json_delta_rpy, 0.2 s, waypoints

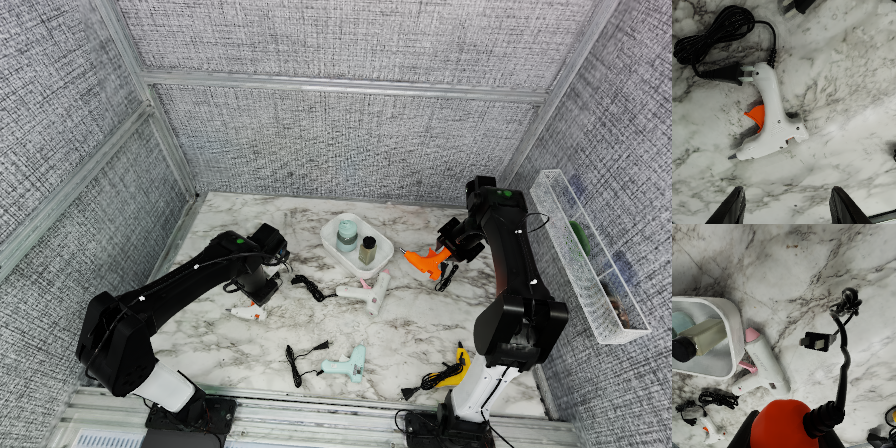R 372 -298 223, 19 19 -96, -68 -68 -27, 28. L 267 183 137, 16 6 -99, -55 -82 -14, 53. Camera -111 -30 879, 65 2 -76, 6 -100 2

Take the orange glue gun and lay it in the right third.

{"right": {"position": {"x": 3.0, "y": -34.6, "z": -18.1}, "rotation": {"roll": -0.2, "pitch": 4.5, "yaw": -7.5}, "grip": 0.00}, "left": {"position": {"x": 8.1, "y": -2.8, "z": -14.8}, "rotation": {"roll": -2.0, "pitch": 3.5, "yaw": 1.3}, "grip": 0.60}}
